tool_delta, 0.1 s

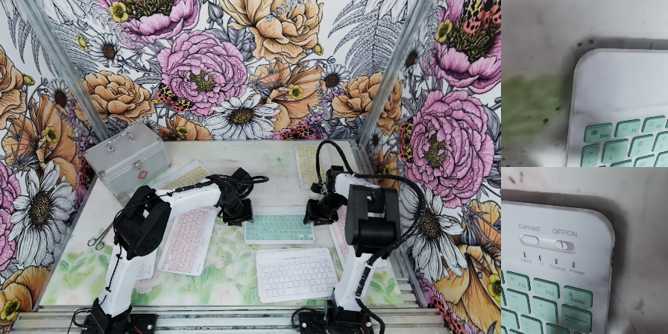R 214 857 472, -34 94 -1, 94 34 2, 39. L -19 856 473, 34 94 3, 94 -34 10, 41. Camera 877, 0 76 65, 100 0 0

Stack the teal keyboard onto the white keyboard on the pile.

R500500500500500500501 L501505501500501499499
